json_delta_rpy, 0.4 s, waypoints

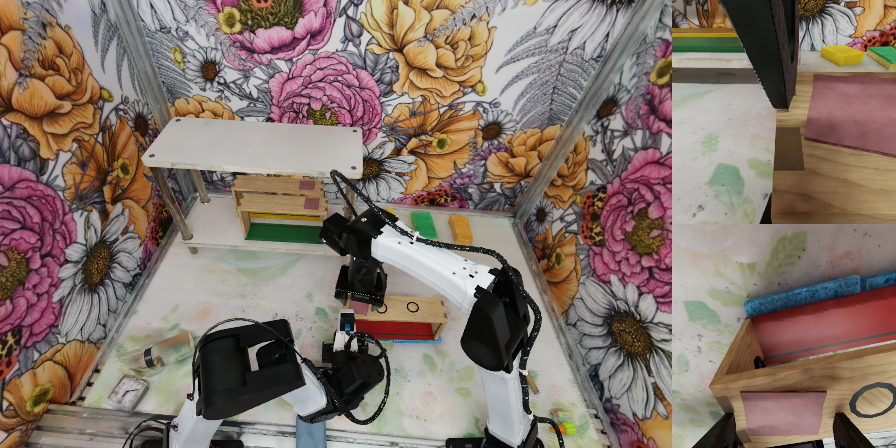R 273 -31 130, -3 -2 -100, -24 -97 3, 60. L 265 0 53, 98 -2 -19, -3 -100 -1, 7. Camera -113 50 790, 69 -3 -72, -1 -100 4

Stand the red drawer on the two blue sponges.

{"right": {"position": {"x": 0.9, "y": 0.9, "z": -0.4}, "rotation": {"roll": 0.2, "pitch": -0.2, "yaw": 0.0}, "grip": 0.57}, "left": {"position": {"x": -5.5, "y": 9.9, "z": -26.9}, "rotation": {"roll": 8.6, "pitch": 2.5, "yaw": -1.2}, "grip": 0.00}}
